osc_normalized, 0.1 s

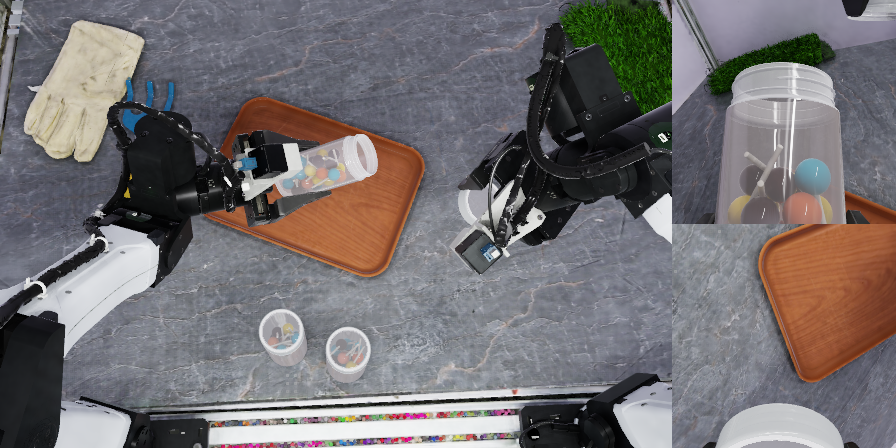R 249 -137 212, 18 39 -90, 65 65 40, 56. L 310 55 184, 24 -95 -19, -94 -18 -28, 55. Camera -17 46 864, 35 -2 -94, -4 -100 1

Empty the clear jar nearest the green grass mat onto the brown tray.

[-0.001, -0.010, -0.059, -0.038, 0.019, -0.012, 0.67, 0.014, 0.028, -0.032, 0.024, 0.029, 0.008, 0.71]
